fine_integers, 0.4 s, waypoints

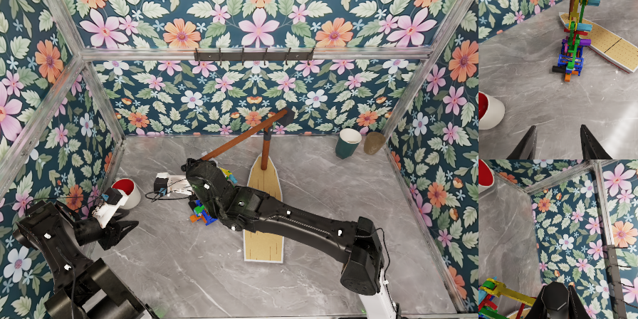R 352 197 308, 83 47 -29, 40 -13 91, 20. L 248 368 208, 58 -58 -58, -71 -70 -1, 45. Camera -107 72 900, 63 -1 -78, -1 -100 0
35222,19679,30839,14158,17228,15333,2009,24823,36797,20756,23232,-9738,12032,4514

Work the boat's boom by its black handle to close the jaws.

35766,19038,33619,14481,15737,16666,460,24799,36769,20752,23225,-9721,12022,4584
